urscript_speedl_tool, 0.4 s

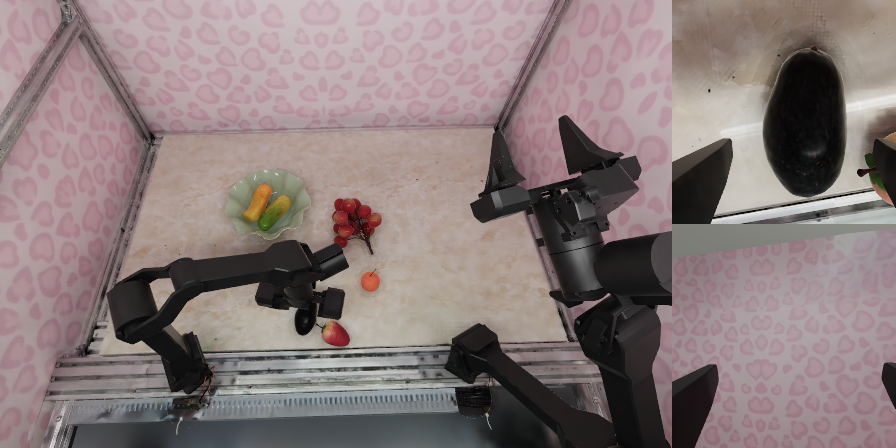R 237 332 335, -26 -38 89, 96 0 28, 86. L -79 840 291, 1 100 0, 98 -1 -19, 69. Camera 901, 0 85 53, 100 0 0

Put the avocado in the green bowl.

speedl(in_tool([0.000, 0.000, 0.000, 0.00, 0.00, 0.00]), a=5) # right
rq_move(0) # right
speedl(in_tool([0.000, 0.000, 0.049, 0.00, 0.00, 0.00]), a=5) # left
rq_move(50) # left
